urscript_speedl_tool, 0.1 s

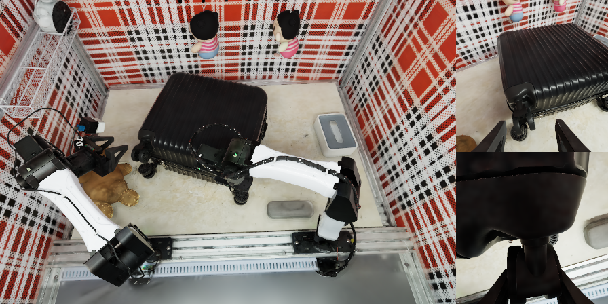R 17 749 335, 3 96 27, 95 6 -30, 47. L -315 614 382, 49 43 76, 84 -2 -54, 48. Camera 930, 0 86 50, 100 1 0

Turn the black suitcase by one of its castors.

speedl(in_tool([0.008, 0.060, 0.001, -0.07, 0.00, -0.50]), a=5) # right
rq_move(245) # right
speedl(in_tool([0.000, 0.000, 0.000, 0.00, 0.00, 0.00]), a=5) # left
rq_move(115) # left
